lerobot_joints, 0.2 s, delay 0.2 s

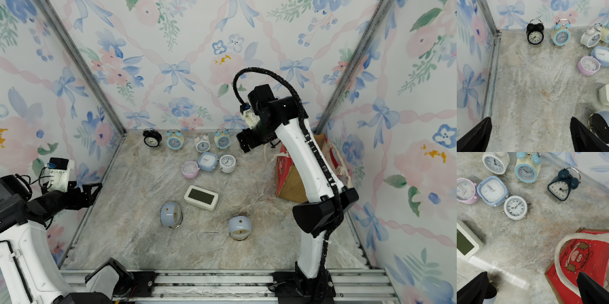R joints 23 113 136 -86 2 -7, 406 -141 295, 41 14 -90, 47 -88 8, 91. L joints 47 55 59 -53 39 36, 244 410 261, 80 -6 -60, -7 -100 0, 81. Camera -46 -48 796, 63 0 -78, 0 -100 0
{"right_j1.pos": 23.1, "right_j2.pos": 113.4, "right_j3.pos": 136.1, "right_j4.pos": -86.4, "right_j5.pos": 2.2, "right_j6.pos": -6.9, "right_grip.pos": 99, "left_j1.pos": 46.9, "left_j2.pos": 55.2, "left_j3.pos": 59.2, "left_j4.pos": -53.3, "left_j5.pos": 38.8, "left_j6.pos": 35.8, "left_grip.pos": 88}

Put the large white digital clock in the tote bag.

{"right_j1.pos": 31.4, "right_j2.pos": 116.3, "right_j3.pos": 137.5, "right_j4.pos": -85.3, "right_j5.pos": -0.2, "right_j6.pos": -12.5, "right_grip.pos": 100, "left_j1.pos": 46.9, "left_j2.pos": 55.2, "left_j3.pos": 59.2, "left_j4.pos": -53.3, "left_j5.pos": 38.8, "left_j6.pos": 35.8, "left_grip.pos": 88}
